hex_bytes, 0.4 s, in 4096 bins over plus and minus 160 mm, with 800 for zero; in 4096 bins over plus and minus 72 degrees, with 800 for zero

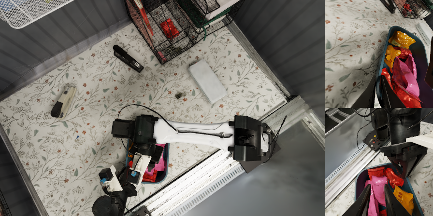R -60 650 -111, -8 67 -73, -96 15 25, 26. L -140 706 -132, 7 66 74, 93 -32 19, 9. Camera 774, 0 99 16, 100 0 0

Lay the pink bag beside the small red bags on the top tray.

7F98038017FD8007FDBC9800800800800800800F06
